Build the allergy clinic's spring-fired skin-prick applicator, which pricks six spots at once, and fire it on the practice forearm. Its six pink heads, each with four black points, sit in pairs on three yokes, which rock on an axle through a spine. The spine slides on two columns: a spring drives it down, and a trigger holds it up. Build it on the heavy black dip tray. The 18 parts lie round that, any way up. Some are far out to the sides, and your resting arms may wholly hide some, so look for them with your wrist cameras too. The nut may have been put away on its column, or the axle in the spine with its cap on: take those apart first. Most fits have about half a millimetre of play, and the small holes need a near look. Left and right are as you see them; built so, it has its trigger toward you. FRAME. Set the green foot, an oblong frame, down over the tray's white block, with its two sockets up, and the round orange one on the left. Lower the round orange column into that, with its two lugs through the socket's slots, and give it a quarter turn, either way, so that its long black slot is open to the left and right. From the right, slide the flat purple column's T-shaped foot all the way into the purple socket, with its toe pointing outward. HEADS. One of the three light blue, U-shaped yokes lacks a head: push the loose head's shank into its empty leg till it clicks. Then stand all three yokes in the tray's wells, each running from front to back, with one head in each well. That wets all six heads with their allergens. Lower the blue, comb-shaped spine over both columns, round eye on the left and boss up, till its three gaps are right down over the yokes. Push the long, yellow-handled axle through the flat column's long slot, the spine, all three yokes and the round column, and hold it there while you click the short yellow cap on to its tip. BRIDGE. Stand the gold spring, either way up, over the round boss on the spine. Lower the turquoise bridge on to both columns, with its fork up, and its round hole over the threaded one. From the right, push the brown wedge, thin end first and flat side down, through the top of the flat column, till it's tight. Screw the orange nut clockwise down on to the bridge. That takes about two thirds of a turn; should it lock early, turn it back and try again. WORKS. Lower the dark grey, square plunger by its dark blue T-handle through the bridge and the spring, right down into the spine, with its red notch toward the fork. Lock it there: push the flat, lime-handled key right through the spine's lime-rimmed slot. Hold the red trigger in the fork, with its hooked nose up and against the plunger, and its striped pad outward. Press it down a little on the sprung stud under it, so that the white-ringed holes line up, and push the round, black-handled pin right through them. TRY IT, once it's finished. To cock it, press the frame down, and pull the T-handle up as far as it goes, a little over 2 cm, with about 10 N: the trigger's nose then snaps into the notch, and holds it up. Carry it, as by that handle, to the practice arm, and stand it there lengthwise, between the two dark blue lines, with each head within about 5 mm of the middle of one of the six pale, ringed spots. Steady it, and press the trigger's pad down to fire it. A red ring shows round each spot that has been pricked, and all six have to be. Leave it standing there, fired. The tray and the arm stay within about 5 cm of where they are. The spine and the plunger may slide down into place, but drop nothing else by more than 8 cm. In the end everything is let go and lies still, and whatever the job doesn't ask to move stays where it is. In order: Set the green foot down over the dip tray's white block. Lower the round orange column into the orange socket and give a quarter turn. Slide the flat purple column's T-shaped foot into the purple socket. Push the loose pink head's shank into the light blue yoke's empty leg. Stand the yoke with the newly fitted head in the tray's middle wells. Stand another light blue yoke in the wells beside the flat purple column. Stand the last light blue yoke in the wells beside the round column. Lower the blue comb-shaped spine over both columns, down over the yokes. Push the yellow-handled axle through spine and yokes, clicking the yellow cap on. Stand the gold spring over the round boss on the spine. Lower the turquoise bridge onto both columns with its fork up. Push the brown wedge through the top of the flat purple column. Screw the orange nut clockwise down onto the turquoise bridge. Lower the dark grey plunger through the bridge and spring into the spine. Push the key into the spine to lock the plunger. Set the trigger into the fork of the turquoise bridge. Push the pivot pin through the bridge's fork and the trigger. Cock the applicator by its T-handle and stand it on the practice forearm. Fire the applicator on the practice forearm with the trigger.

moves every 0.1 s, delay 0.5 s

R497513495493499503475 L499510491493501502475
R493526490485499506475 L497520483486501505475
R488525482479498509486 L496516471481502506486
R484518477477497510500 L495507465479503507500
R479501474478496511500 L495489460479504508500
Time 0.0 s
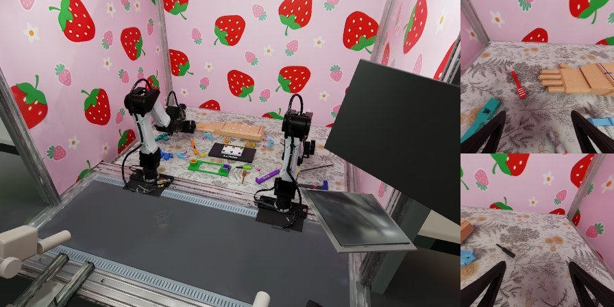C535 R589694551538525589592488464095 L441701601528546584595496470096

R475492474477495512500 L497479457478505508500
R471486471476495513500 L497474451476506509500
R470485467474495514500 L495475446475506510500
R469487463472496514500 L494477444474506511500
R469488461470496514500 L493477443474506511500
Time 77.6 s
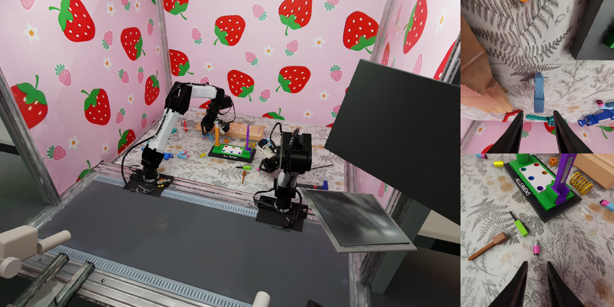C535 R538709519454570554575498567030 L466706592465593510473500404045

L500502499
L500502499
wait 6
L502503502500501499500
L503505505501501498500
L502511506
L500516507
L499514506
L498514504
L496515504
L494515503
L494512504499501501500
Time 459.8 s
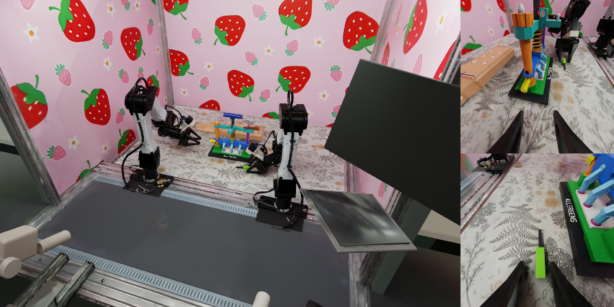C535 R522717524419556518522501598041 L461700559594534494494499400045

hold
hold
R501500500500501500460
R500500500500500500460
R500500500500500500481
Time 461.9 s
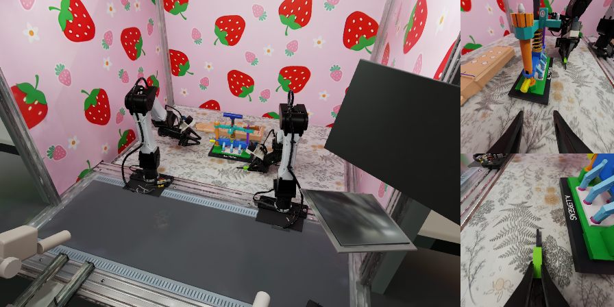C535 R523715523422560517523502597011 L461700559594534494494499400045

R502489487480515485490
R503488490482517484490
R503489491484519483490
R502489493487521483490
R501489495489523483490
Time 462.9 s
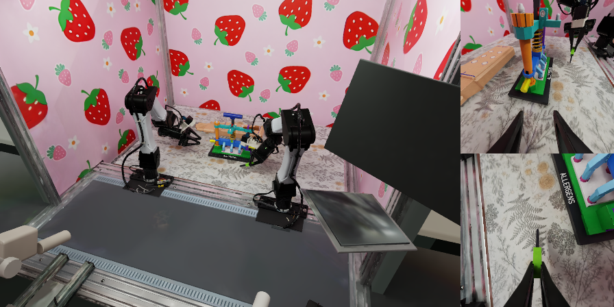C535 R523705517454588512552516584011 L461700559594534494494499400045

R496486510507529487490
R494485512510530489490
R493485514513530490490
R491487516515529492490
R490489517516529494490
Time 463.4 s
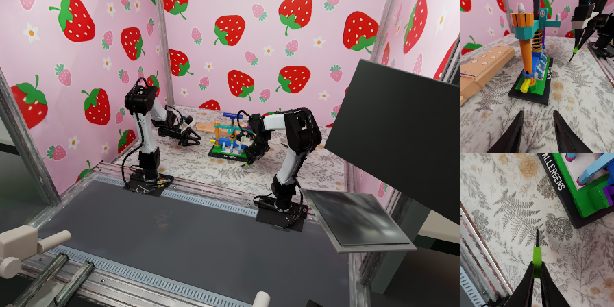C535 R521702516479596518575504567011 L461700559594534494494499400045

R488490518518528496490
R486489520520527498490
R483489522523526500490
R481489524525525503490
R480489525526523505490
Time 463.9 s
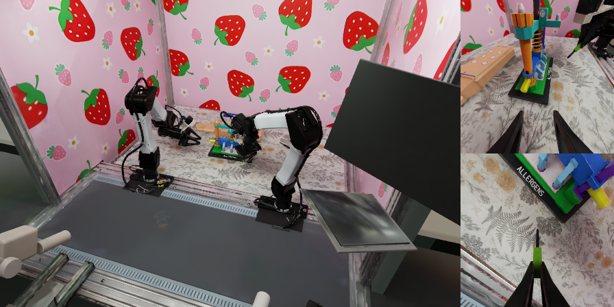C535 R517698517500594534589485542011 L461700559594534494494499400045

R478488526527522507490
R477488526528520509490
R475488526528519510490
R475489526528517511490
R475489526528516512490
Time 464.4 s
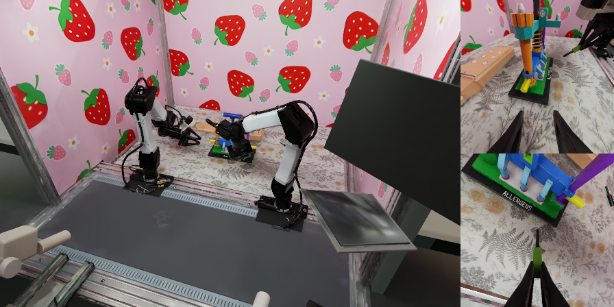C535 R512698521516584551596474514011 L461700559594534494494499400045

R475490525526513513490
R476490524525512513490
R476491522523509512490
R477493521520507511490
R482492516516505509490
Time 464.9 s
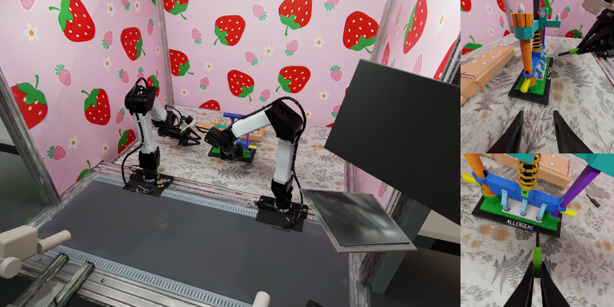C535 R505698527523569569597479489011 L461700559594534494494499400045

R487493516512504507490
R490495515509503504490
R492498515507502502490
R494499513506501501490
R497497513505502501490
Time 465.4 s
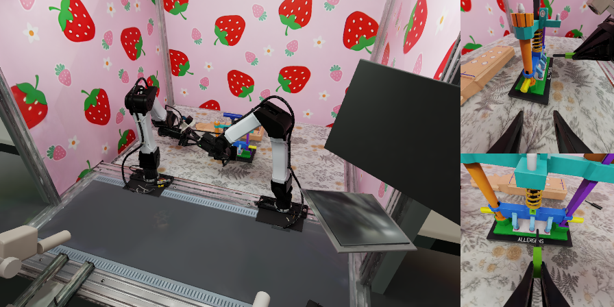C535 R499698532523557579597492478011 L461700559594534494494499400045

R501497513504502500490
R504499513503503499490
R503500511503502498490
R501500509503502498490
R500500507503501499490
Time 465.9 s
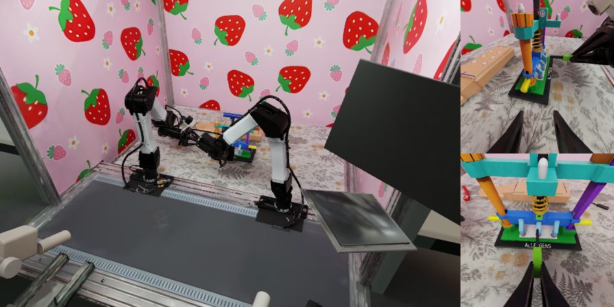C535 R497698534521553582597498476011 L461700559594534494494499400045

R500500506503501499490
R500499506503501499490
R500500505
R501500504
R501500504
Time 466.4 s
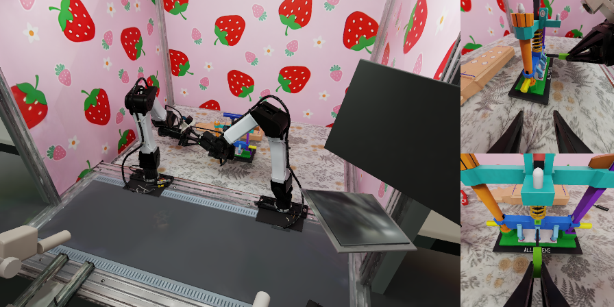C535 R498698537522552582597499475011 L461700559594534494494499400045

R501500503
hold
hold
hold
hold
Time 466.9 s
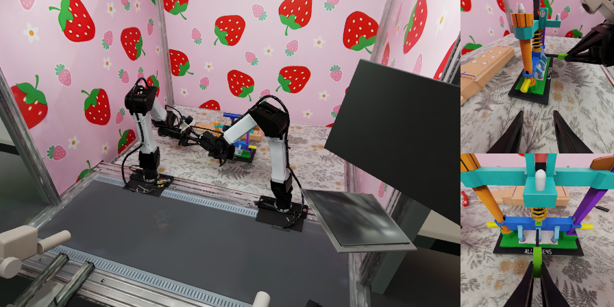C535 R498698538523550583597499474011 L461700559594534494494499400045

hold
R500500502
R501500504501501500490
R501500505
R501500505
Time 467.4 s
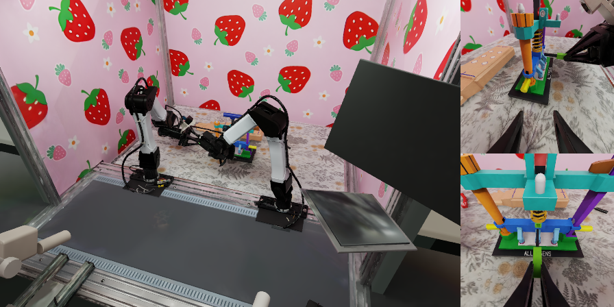C535 R498698538524549584596499474011 L461700559594534494494499400045

R500499504
R500498503
R500499502
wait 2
R500500501
hold
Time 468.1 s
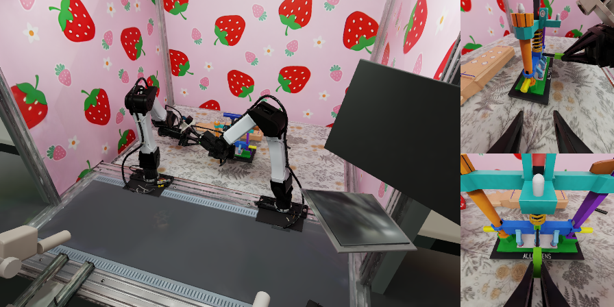C535 R498698540525549584596498473011 L461700559594534494494499400045

hold
R500500501
hold
hold
R500501501
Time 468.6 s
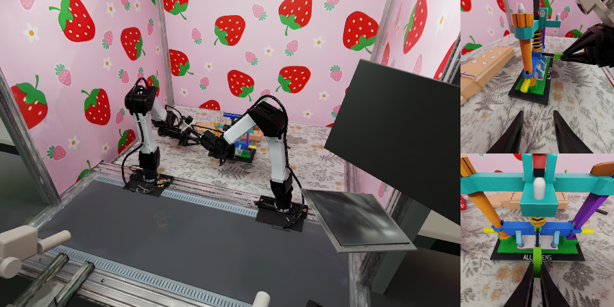C535 R498698541525548584596499473011 L461700559594534494494499400045

R500501503
R500501505
R501501506
R501502506
R500502505
R500502503
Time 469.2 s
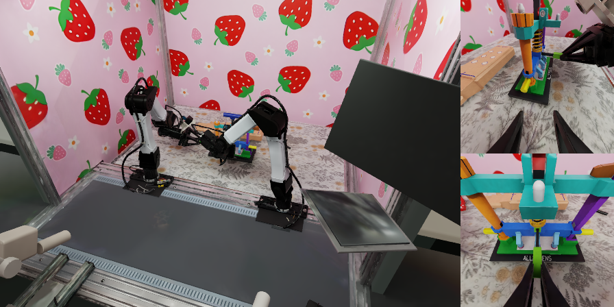C535 R499698541525548584596499473011 L461700559594534494494499400045

hold
hold
hold
hold
hold
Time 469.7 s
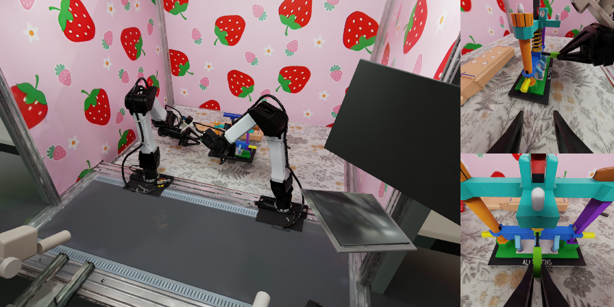C535 R499697543525548584596499472011 L461700559594534494494499400045

hold
hold
hold
hold
hold
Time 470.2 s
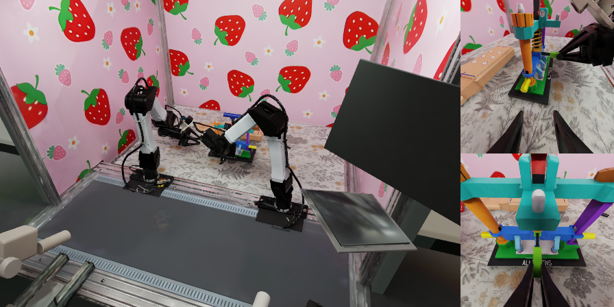C535 R499698543525548584596499472011 L461700559594534494494499400045

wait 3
R499501502
R498500504499499499490
R499500508
R500500510
R499500508
R499500508
R499500508
R500500509
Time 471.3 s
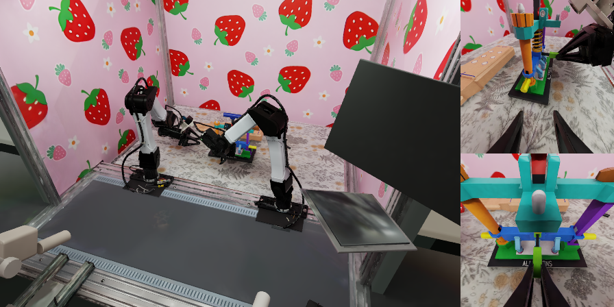C535 R499698544525548584596498473011 L461700559594534494494499400045

R501500509
R502501509
R501501507499500500490
R501501505
R500501503
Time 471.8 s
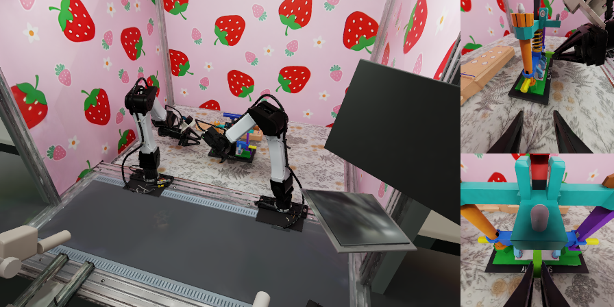C535 R500698547525548584596498473011 L461700559594534494494499400045

R500501502
hold
hold
hold
hold
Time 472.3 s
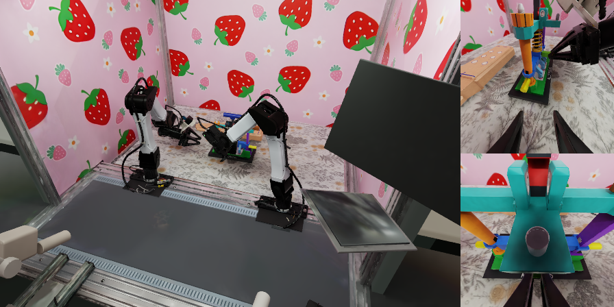C535 R501698549524548584596499473011 L461700559594534494494499400045

hold
hold
hold
R499498500500500500514
R499496500500500500512
R499496500501500500510
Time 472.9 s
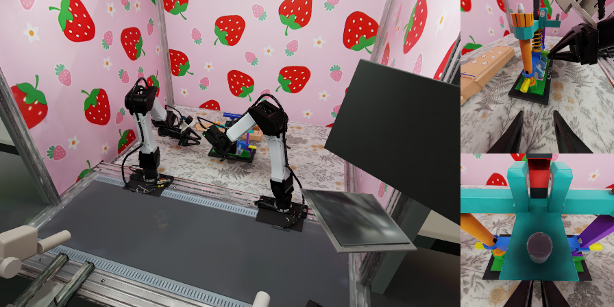C535 R501698549525548584596498472011 L461700559594534494494499400045

R498492500
R498491501503500502500
R498491501503501502500
R498491501504501502500
R498490501504501501500
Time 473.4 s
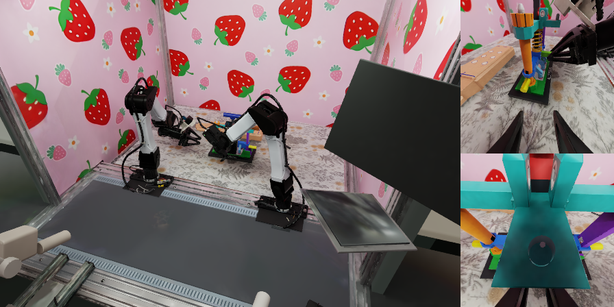C535 R501699549525550583596496473022 L461700559594534494494499400045

R498490501504501501500
R499490502504501502500
R500490502504501501500
R500491502504501501500
R500492501503501501500
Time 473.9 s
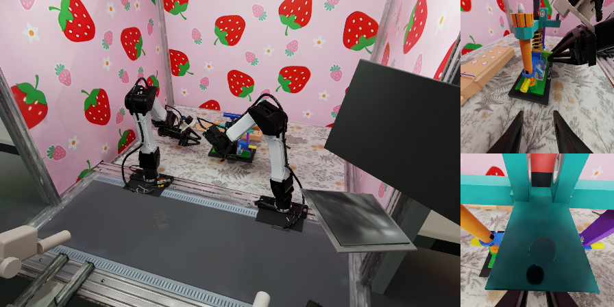C535 R501699549525550583596496474022 L461700559594534494494499400045

R500494501
R500495500
R499497500
hold
hold
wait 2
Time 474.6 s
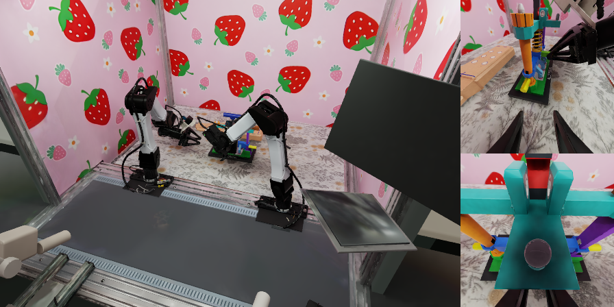C535 R501697550526548584596498472022 L461700559594534494494499400045

R501501495499501499500 L498503502497498503489
R503501490498502498500 L496507503494496506489
R502498481497501498500 L493509509491493511494
R501494474496501498500 L491510514489490515500
R505489468493500501500 L489509519488487518500
R510487465489500503500 L487510521487484519500
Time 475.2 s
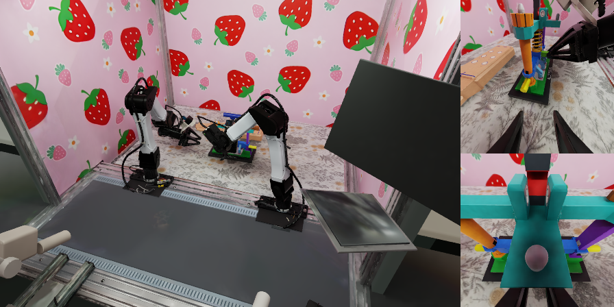C535 R501697550525548584596498472022 L461700559594534494494499400042

R520483467486501506500 L486509521488483519500
R524482468483501509500 L486508522489482518500
R521489473483501507500 L488506517491484515500
R519489474482500509500 L488506518492484514500
R518488474481500510500 L488505518493483514500
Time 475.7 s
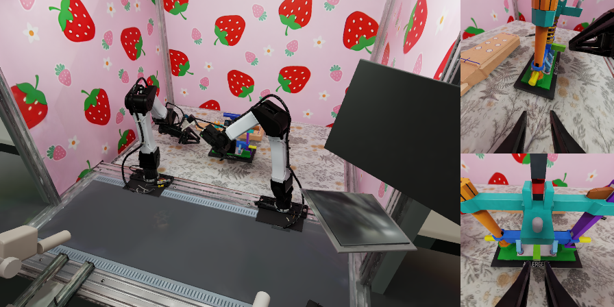C535 R500693543524550583596499473022 L460702564589545498503491400035

R518488476482500510500 L489503518494484513500
R515482477483499512500 L488502520495482512500
R513480478482498514500 L487502521495481512500
R511486480483498512500 L489502520496483511500
R508482482483498513500 L489501522497481511500
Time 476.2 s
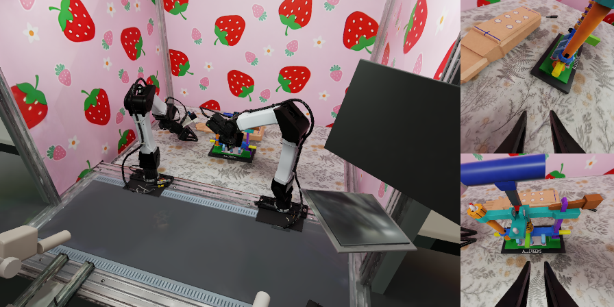C535 R506680534516562577596509472022 L456704571579561508523483404035

R506480483483497515500 L488501523498479511500
R504484485485497513500 L488501521499481509500
R502480487485496515500 L487499524501480509500
R500477488485495516500 L487497528502479509500
R498480491486495514500 L489496527503481508500
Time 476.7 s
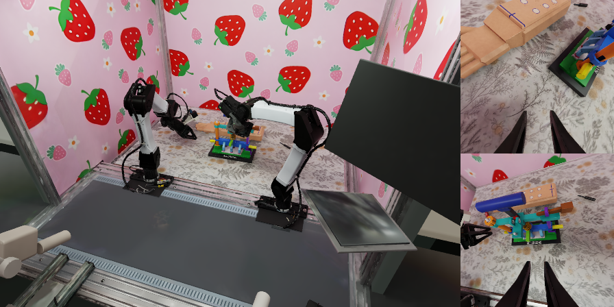C535 R512665529502573568592526470022 L453705578566573519545482412035

R496478493487494515500 L489496528504479507500
R494479495486493515500 L488498528504478507500
R493482498487494514500 L489498525503479506500
R490481502488493514500 L488498528504478506500
R488481503488492515500 L487499530505476505500
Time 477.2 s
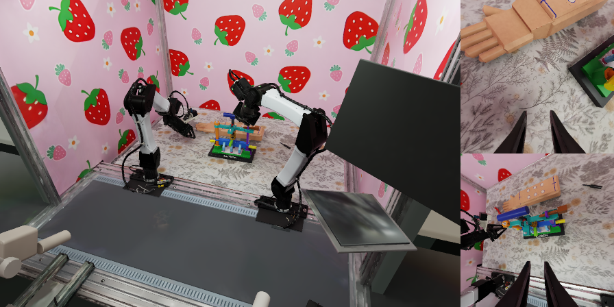C535 R515652528488577562585541466022 L450707582554579527562484423035

R489485504489493513500 L488499526505479505500
R487483507491493513500 L488499527506477504500
R486482510491493513500 L487497530507475504500
R488488510492494511500 L489497527507479503500
R489490513494495509500 L487496529508477503500
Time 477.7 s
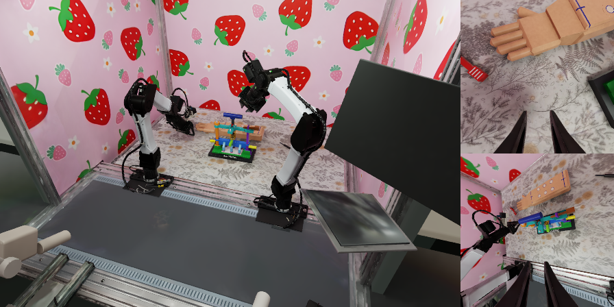C535 R516638530472577558575555464022 L447707589541583539578490439035

R490493514494496507500 L486495530509475503500
R491496513495496505500 L486496532511473503500
R492503508495496504500 L485496533512471502500
R493511501494496502500 L484495533513471501500
R493511500495496502500 L484494533514471500500
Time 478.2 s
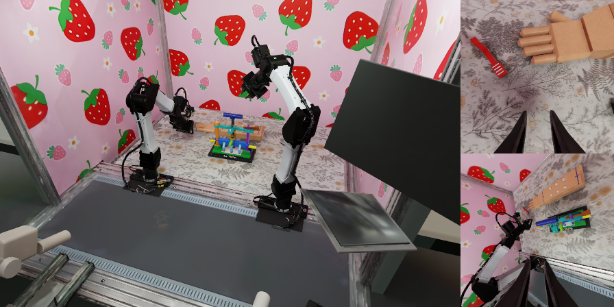C535 R515625536459572556566566463022 L444708595526583549591495460035

R493511501495496501500 L487492527512478500500
R493510501495496501500 L489491524512480500500
R494510501495497501500 L490492522512481500500
R496509502496498500500 L491493521511483500500
R498506501 L491495519510484500500
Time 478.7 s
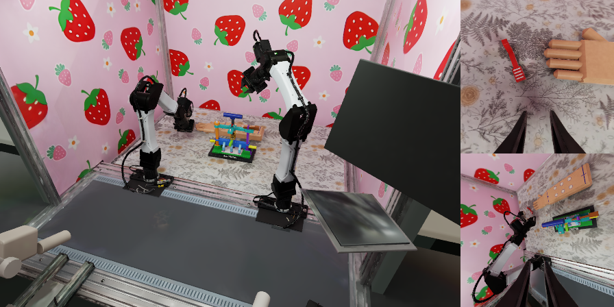C535 R515622539456571556563568463022 L441710602510580559599499484035

R499503500 L490494519510485500500
L491494518510486500500
L493496516509487501500
L494498514507489501500
L496496512506491501500
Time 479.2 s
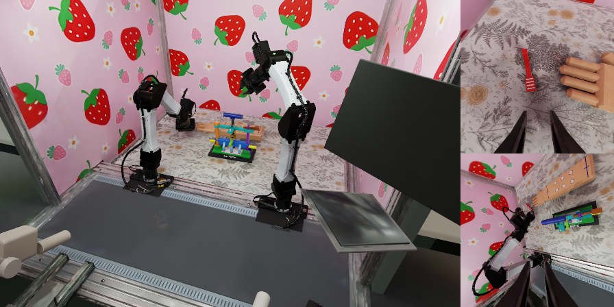C535 R513624539454572551563568462022 L439711608498574567600499505035

L495495510506493501500
L495494509505495502500
L495495508505495502500
L496495507504496502500
L496495507504496502500
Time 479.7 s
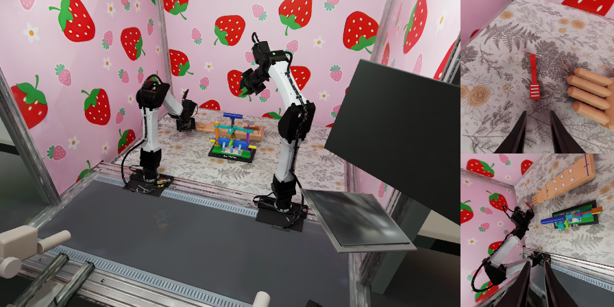C535 R513625539454573551564567462022 L438712611492572569599498514035

L497496506503497501500
L498497504503498501500
L498499502
hold
hold
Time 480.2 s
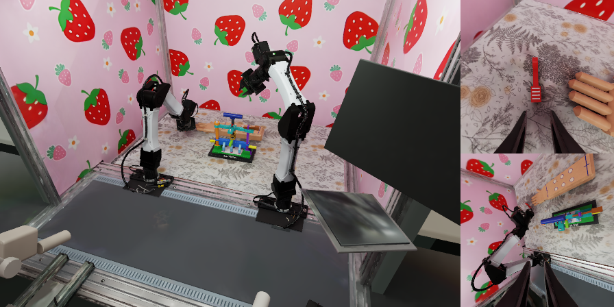C535 R513625539454573551564567462022 L438711612489570571599498517035

L500502498
L500503498
L500503498
L500502498
L500502498
